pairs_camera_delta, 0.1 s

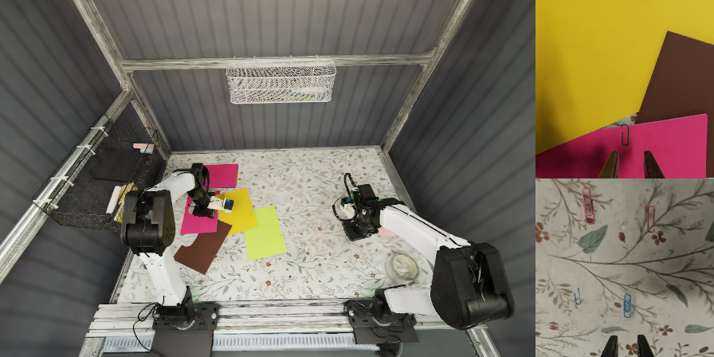R 310 207 791, -1 51 86, 97 -22 14, 16. L -231 149 890, 17 63 76, -11 77 -62, 20. Camera 821, -3 -62 -79

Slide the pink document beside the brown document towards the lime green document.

R: position x=+0 y=+0 z=+0 grip=+1 | L: position x=+1 y=+0 z=+1 rotation rx=+0.1 ry=+0.3 rz=-0.2 grip=-1
